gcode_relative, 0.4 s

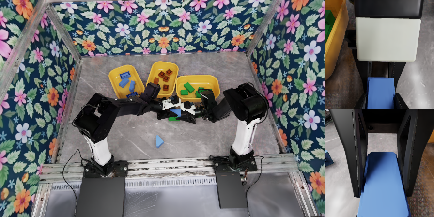R 262 -54 36, 2 95 -32, 100 -2 0, 31. L 262 -35 77, -1 -82 -57, -100 2 0, 31. Camera -156 36 896, 48 -1 -88, -4 -100 -1

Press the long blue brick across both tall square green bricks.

T1 G91 G1 X-0.5 Y-0.4 Z0.1 A0.4 B-0.6 C0.4 S55.9
T2 G91 G1 X-0.5 Y-0.4 Z1.1 A-0.1 B0.3 C-0.1 S50.4
